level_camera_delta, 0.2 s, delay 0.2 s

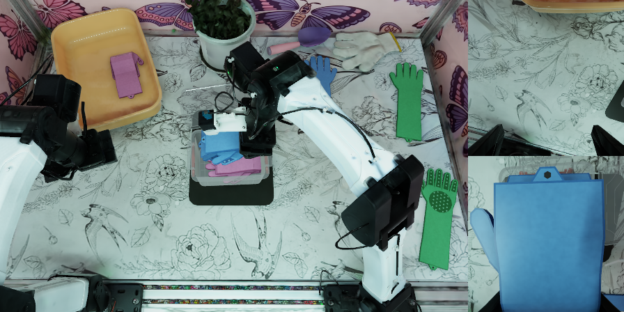R 36 699 322, -18 98 -1, -2 1 100, 68. L -299 690 265, -5 99 15, 94 0 34, 91. Camera 864, 1 93 38, 100 -1 0

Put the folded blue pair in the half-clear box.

R506566507500502494482 L500500500500500500500
